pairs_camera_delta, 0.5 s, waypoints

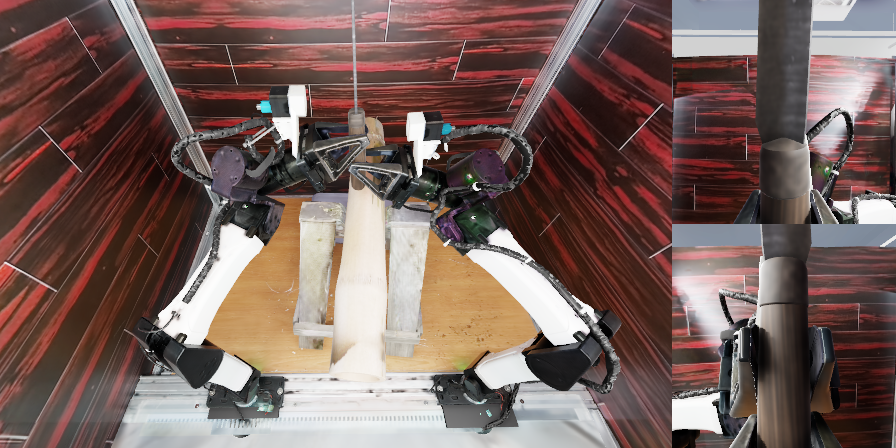R 35 -100 450, -94 -24 -22, 5 -77 64, 27. L 35 -131 414, 90 -30 -33, 2 77 -64, 25. Camera 878, -1 -63 -78

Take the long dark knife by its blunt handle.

R: position x=+8 y=+2 z=+1 rotation rx=+0.1 ry=-0.1 rz=+0.0 grip=+23 | L: position x=-1 y=+1 z=-1 grip=-25
